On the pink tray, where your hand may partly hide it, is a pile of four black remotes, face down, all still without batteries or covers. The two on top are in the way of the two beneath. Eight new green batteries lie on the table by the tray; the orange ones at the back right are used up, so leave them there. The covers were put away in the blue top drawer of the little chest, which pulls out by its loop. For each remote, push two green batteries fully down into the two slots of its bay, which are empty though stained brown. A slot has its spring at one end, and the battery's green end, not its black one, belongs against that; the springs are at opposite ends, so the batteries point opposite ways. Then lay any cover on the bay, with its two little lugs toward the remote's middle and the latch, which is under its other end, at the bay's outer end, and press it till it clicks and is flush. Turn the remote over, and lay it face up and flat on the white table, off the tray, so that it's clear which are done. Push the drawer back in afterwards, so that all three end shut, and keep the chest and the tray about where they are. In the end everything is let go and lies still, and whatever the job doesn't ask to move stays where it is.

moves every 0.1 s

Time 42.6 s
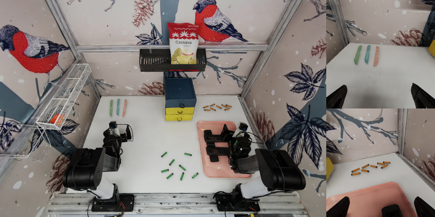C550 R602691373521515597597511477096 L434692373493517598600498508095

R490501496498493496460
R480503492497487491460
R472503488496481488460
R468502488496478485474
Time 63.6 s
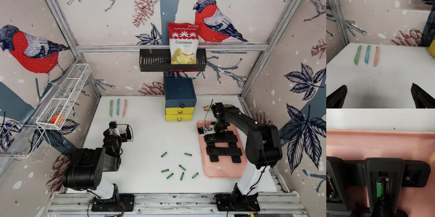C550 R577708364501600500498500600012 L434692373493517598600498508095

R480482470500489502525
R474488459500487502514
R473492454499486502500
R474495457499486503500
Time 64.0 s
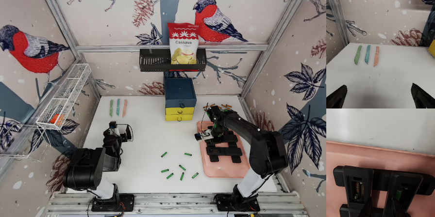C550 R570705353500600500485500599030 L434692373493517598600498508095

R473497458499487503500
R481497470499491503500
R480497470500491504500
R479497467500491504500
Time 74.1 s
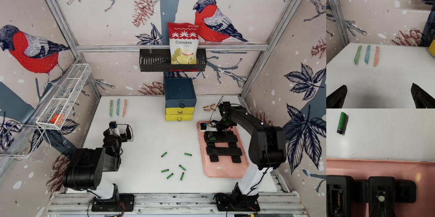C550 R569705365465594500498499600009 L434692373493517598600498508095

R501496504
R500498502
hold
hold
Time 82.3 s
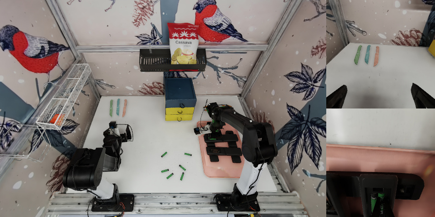C550 R572711366501600500494500600006 L434692373493517598600498508095

hold
R500502501
R500502501
R500502501
R497489500500498501500
R495477499500497501500
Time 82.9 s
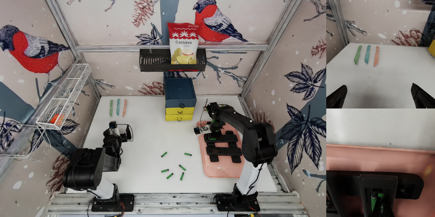C550 R572710366501600500494500600006 L434692373493517598600498508095

R481477495499493502525
R468482488498490504525
R462489481497489504514
R459492479497489505500
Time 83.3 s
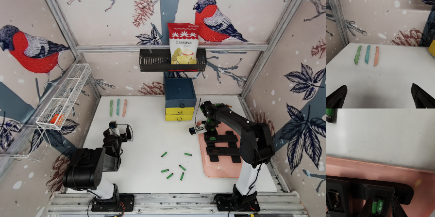C550 R562707364499600499484501599030 L434692373493517598600498508095

R459493482498490505500
R459493483498490506500
R458493484498491506500
R457494484497491506500
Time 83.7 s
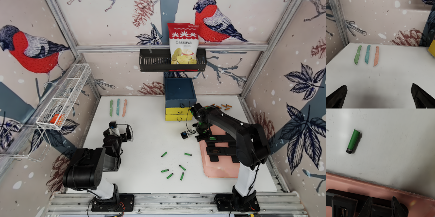C550 R548706359495600498471500596030 L434692373493517598600498508095

R457496484497491506500
R457497483496491506500
R458497483496491505500
R458496484496491505500
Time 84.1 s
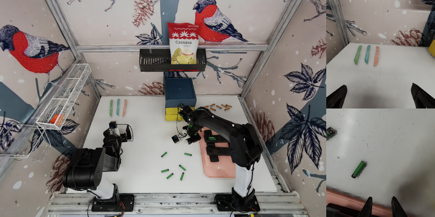C550 R534706355491600496460501592030 L434692373493517598600498508095

R458496483496490505500
R458497482496490505500
R459497482496490505500
R459501482496490506500
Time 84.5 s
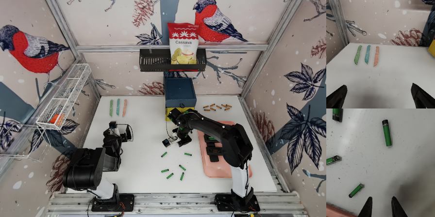C550 R520706350488599493449500586030 L434692373493517598600498508095

R461504483496490506500
R464506485496490505500
R475503491497493504500
R480506494498494505500
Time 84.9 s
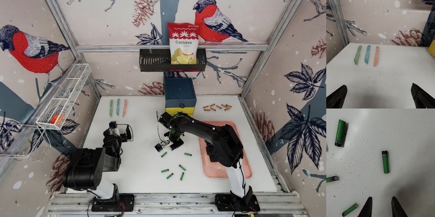C550 R510709346487598488442502581030 L434692373493517598600498508095

R485508495498494504500
R485510496498494505500
R485511495498494504500
R485508497499494505500
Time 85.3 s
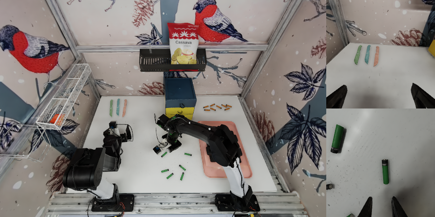C550 R507713344486598486439503579030 L434692373493517598600498508095

R487505498500495505500
R487504498500495505500
R488503498500495504500
R489505497499495504500
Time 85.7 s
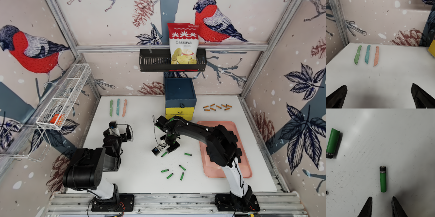C550 R504715344485598486436502577030 L434692373493517598600498508095

R490504497499496504500
R492501499499497504500
R493499499500497504500
R494498499499497503500
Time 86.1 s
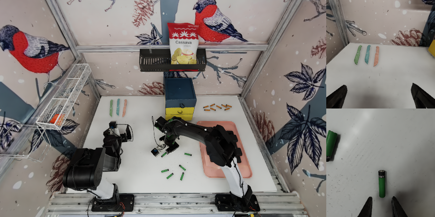C550 R503716344484598485435501576030 L434692373493517598600498508095

R495498499499498503500
R496498499499498503500
R496498498499498503500
R497498499
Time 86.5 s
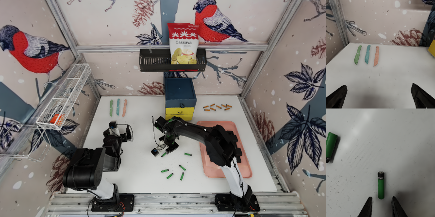C550 R502716343483597485434501575030 L434692373493517598600498508095

R498498499
hold
hold
hold
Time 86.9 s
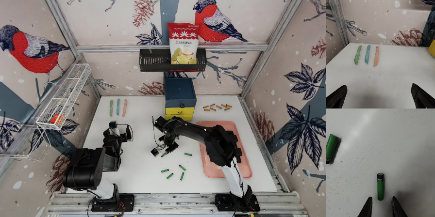C550 R502716343482597484433500575030 L434692373493517598600498508095

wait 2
R501502500
R501504500
R502507499
R503509499
R503510499
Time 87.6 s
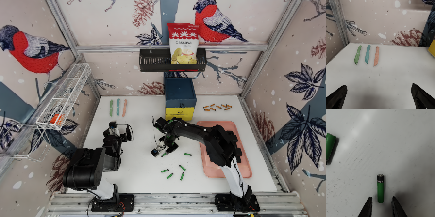C550 R502718343482597484433500575030 L434692373493517598600498508095

R502510500
R501510500
R501511500
R502513500
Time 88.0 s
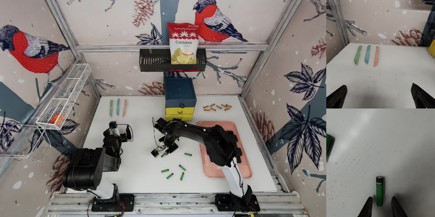C550 R502719343481597485433498575030 L434692373493517598600498508095

R503512499
R503511499
R503509499
R503509499
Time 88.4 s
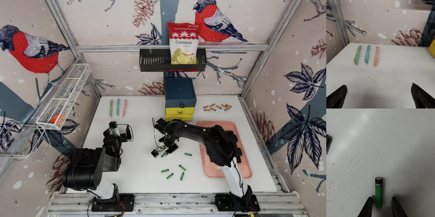C550 R501720343480597486433498575030 L434692373493517598600498508095

R504509498
R504509498499500497500
R504507498
R502504499
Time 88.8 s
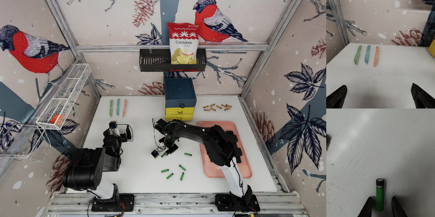C550 R502721343481597485433499575030 L434692373493517598600498508095

R502504499
R502504499499501498470
R502504499499501498470
R502504500500500499488
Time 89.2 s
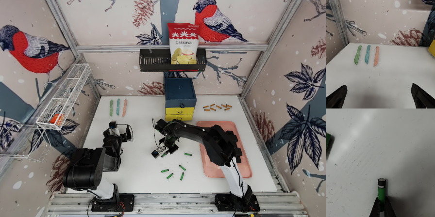C550 R502721342482597484433500575009 L434692373493517598600498508095

R501504501500500499492
R501503501500500499492
R501503501500500499492
R501495501501501499492
R501487502
R501469502501503499492
R501452502501504498492
R508444501502507498492
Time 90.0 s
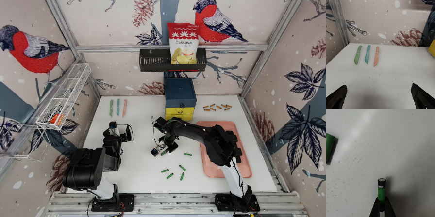C550 R501716344482597484435500576009 L434692373493517598600498508095

R518443498502509498492
R534452495502511497492
R544457497503513497492
R541467498503512498492
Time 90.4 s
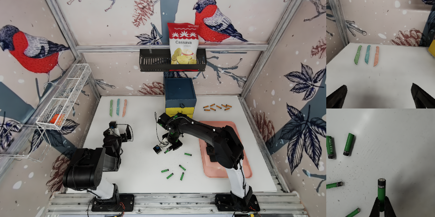C550 R509706342484598486441502581009 L434692373493517598600498508095

R543476501503513498492
R543482501504513498492
R545484501504513498492
R545482504506514499492
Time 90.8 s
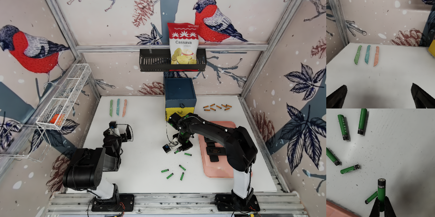C550 R523705341488598487451506587009 L434692373493517598600498508095

R543481506507514500492
R543483505507514500492
R544484505507513500492
R544485505508513500492
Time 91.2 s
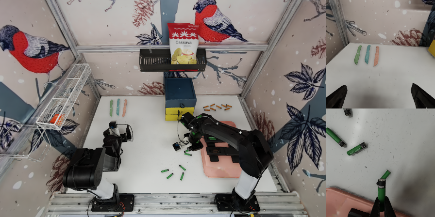C550 R538704341489599491464505593009 L434692373493517598600498508095

R544486505508513499492
R544486504507513499492
R545487504507513499492
R545488503507512498492
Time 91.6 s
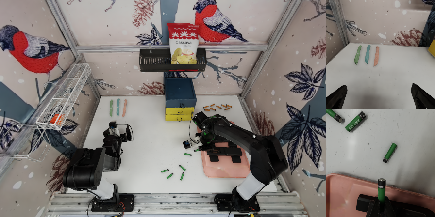C550 R552703342491599495477503597009 L434692373493517598600498508095

R545488503507512498492
R544488503507511498492
R542489502507510498492
R531489501506506498492
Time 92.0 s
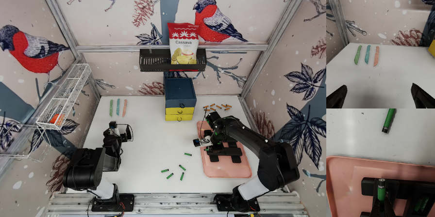C550 R566703342493600498491501600009 L434692373493517598600498508095

R525492501506504498492
R522495501505504498492
R521497500505504498492
R520496502505504499492
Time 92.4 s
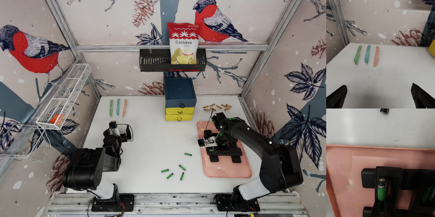C550 R572704342495600499497501600009 L434692373493517598600498508095

R516494503506502499492
R514493503506502499492
R512493502506502499492
R512493502506502499492
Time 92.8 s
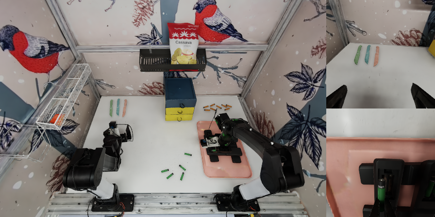C550 R576705342495600500500500600009 L434692373493517598600498508095

R512493501506502499492
R511493502505502499492
R508492502505501499492
R506491502505500499492
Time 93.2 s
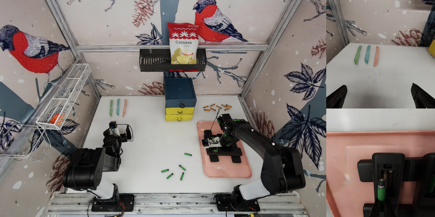C550 R578706342496600501502500600009 L434692373493517598600498508095

R504491501505500499492
R504491501505500500492
R504491501504500500492
R504491501504500500492
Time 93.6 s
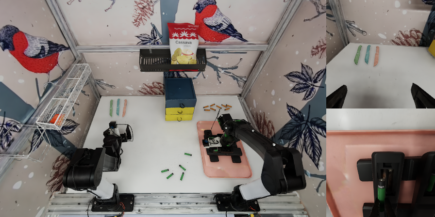C550 R578705342496600502502498600009 L434692373493517598600498508095

R503492501504500500492
R502495500
R501499499
hold
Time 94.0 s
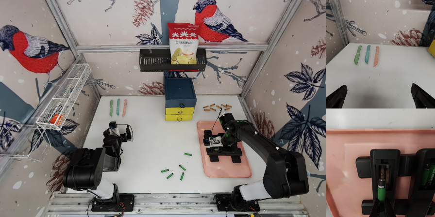C550 R579703343496600505502495600009 L434692373493517598600498508095

hold
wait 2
R500503500
R500506501499500499492
R500509502
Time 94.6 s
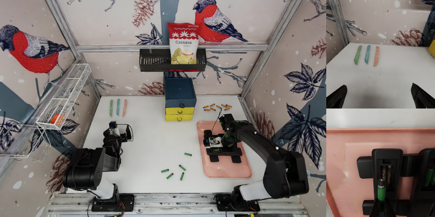C550 R579704342496600505502496600009 L434692373493517598600498508095

R500508503
R500510502
R499510503499499500492
R499512502
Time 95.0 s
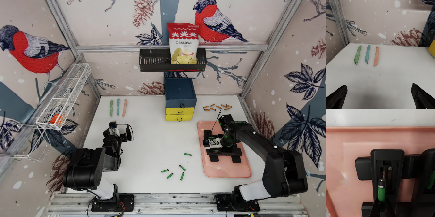C550 R579706342496600504501496600009 L434692373493517598600498508095

R499510503
R499510503
R497509503
R497511502
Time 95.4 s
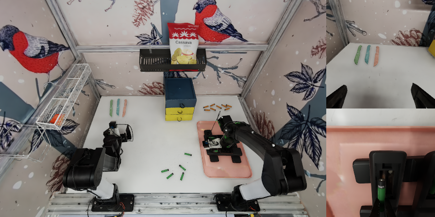C550 R579708343497600504501496600009 L434692373493517598600498508095

R496511502
R494508502
R492505503
R493504502
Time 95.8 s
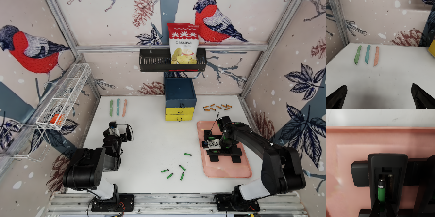C550 R579710343496600504500496600009 L434692373493517598600498508095

R494503501
R496503501
R497503501
R496503501
R497503501
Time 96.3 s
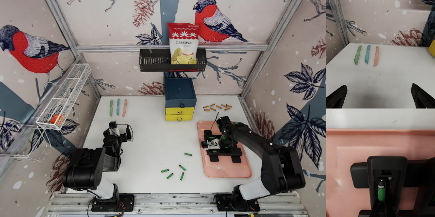C550 R578710343496600504500496600009 L434692373493517598600498508095

R497502501
R498501501
hold
hold
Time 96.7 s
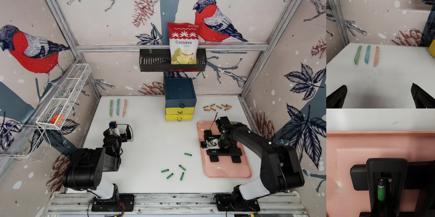C550 R578711343497600503501497600009 L434692373493517598600497508095

hold
hold
R500499501500500500514
R500499501500500500507
hold
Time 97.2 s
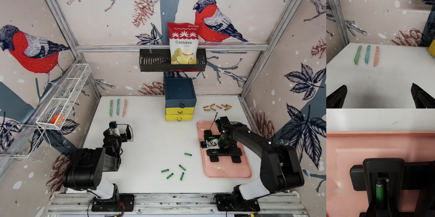C550 R578711343497600503501497600017 L434692373493517598600497508095

hold
hold
hold
hold
R500490500
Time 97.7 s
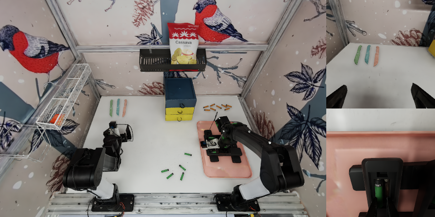C550 R577711343497600504501496600016 L434692373493517598600497508095

R500481499
R500483498
R501489496
R503496493497500497500
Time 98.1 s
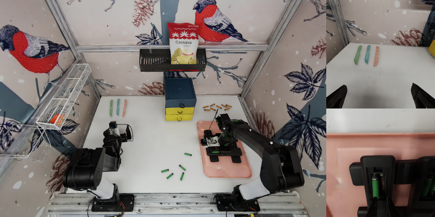C550 R577707344497600504501496600016 L434692373493517598600497508095

R504498494496500495500
R504498496497500496500
R504500496497500497500
R504501495497500498500
